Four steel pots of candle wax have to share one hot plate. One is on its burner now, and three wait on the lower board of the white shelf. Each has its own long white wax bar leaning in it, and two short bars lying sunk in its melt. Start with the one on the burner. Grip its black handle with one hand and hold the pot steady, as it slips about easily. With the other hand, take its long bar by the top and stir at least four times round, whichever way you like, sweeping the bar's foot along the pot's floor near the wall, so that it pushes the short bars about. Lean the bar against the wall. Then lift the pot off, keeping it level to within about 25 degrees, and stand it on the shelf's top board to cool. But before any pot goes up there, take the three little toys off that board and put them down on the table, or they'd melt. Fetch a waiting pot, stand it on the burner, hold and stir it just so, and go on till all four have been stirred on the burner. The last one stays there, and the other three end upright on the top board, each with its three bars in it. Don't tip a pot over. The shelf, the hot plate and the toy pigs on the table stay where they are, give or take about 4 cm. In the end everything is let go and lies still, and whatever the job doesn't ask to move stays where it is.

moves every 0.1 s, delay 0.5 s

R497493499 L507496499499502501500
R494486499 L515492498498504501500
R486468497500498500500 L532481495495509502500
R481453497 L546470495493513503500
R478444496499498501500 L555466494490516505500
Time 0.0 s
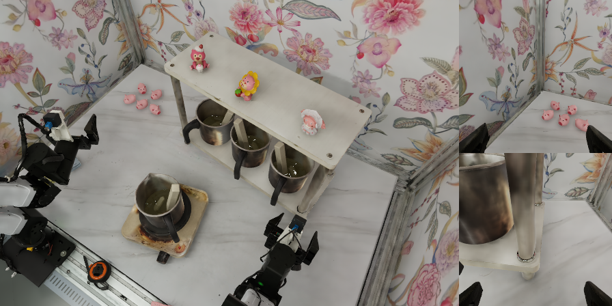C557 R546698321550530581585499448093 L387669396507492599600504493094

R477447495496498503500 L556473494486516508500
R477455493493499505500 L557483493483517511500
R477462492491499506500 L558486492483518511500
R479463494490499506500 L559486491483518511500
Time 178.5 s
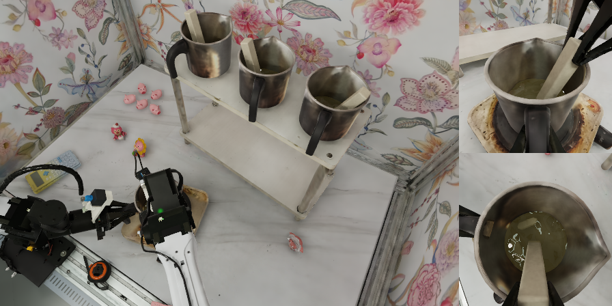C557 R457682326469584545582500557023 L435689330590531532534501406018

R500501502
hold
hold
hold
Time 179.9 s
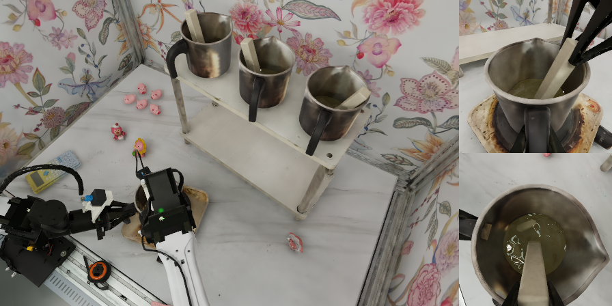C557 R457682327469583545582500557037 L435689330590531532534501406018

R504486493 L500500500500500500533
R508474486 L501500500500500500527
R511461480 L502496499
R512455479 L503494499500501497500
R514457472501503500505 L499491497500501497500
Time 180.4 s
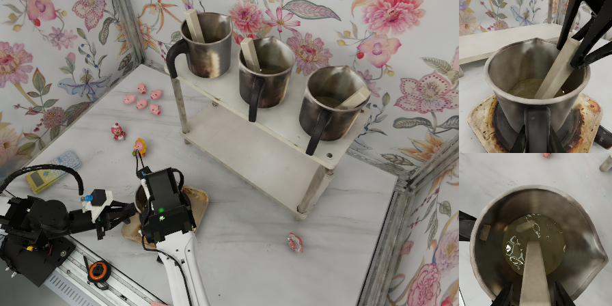C557 R457682327469583546582500557037 L435689330589531532534501406023

R516466464499506500505 L496489496500501497500
R518474459497508499500 L493490495
R520475458498511499506 L484487492
R520476458499513499506 L477487490
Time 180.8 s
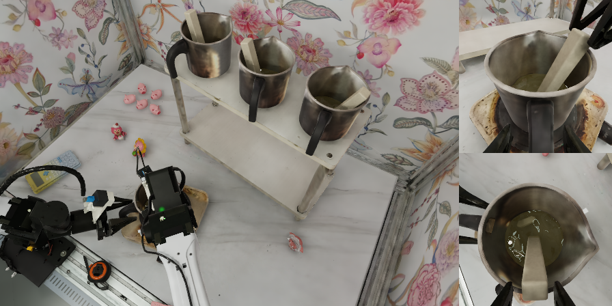C557 R459675324469583546583500556037 L434691330588534533535502406050

R519479459499513499500 L473487490
R515486471499510499500 L480492497500498503500
R513491480499509498500 L481498500501497506500
R510494487499507498500 L480501500502497506500
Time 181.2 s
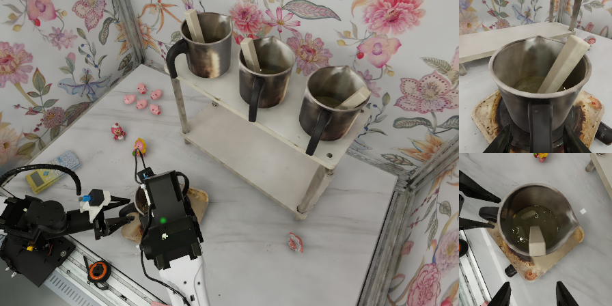C557 R463665315470583548586501551044 L432688329589531533534501406050

R508494489499506498500 L479494497501498503500
R508491489501505499500 L482491498
R507489490502504499500 L484493502501496502500
R506490491502503499500 L486495503501496502500
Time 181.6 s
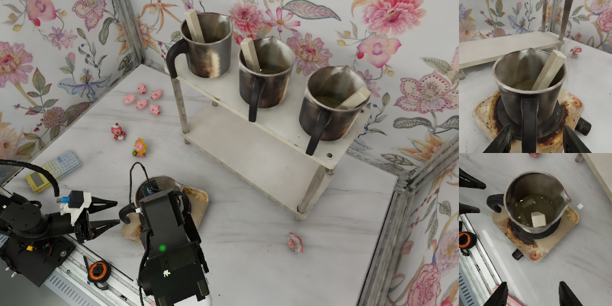C557 R467660305473583550590503544046 L426683326591529531533499405050

R505491494502502499500 L487495503501497501500
R505492496502502499500 L488494503501497500500
R504493496502502499500 L489493503501497500500
R504493497502502499500 L490492502
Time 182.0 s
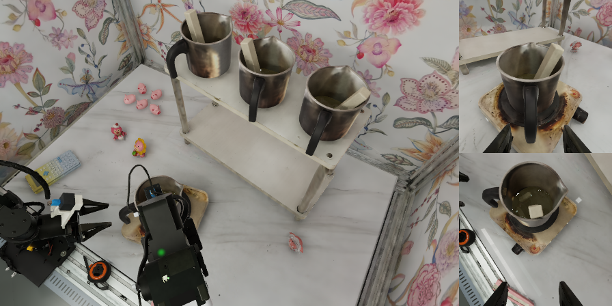C557 R468660303476584549592503540046 L421681323590530530532500405050

R504492497502501499500 L492493503
R503493498 L495495504
R502496498 L497497504
L498497503
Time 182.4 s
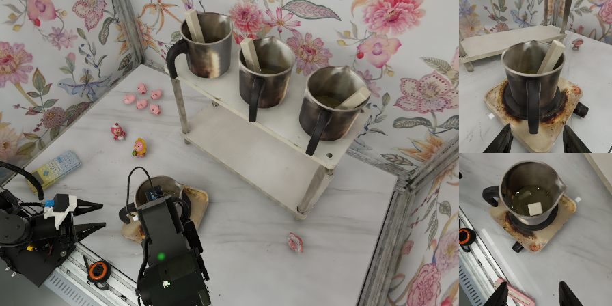C557 R468660302476584549592503539046 L418681322590531531532501405050

L498497502
L498496502
L499497501
L500498501
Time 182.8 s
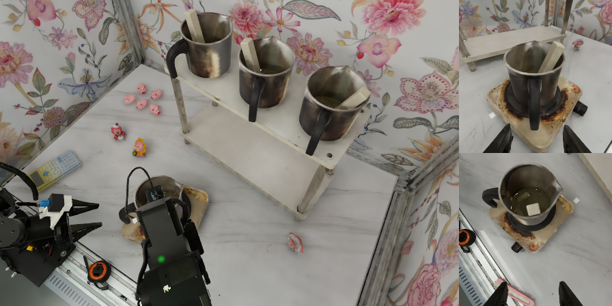C557 R469658301477583551592502538046 L417680322590531532533501406050

hold
hold
hold
hold
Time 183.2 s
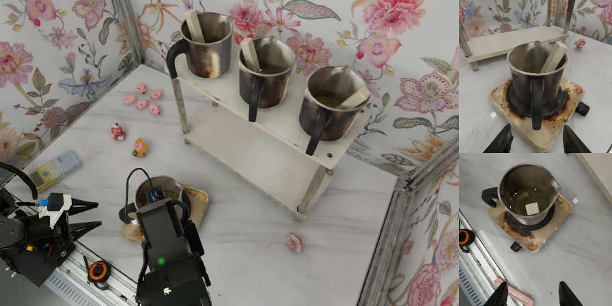C557 R469658301478583551592501538046 L416679323589531533534501406050

hold
hold
hold
hold
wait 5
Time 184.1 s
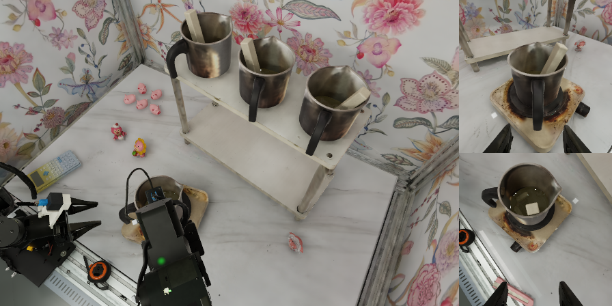C557 R469658301478583551592501538046 L416679323589531533534501406050

done
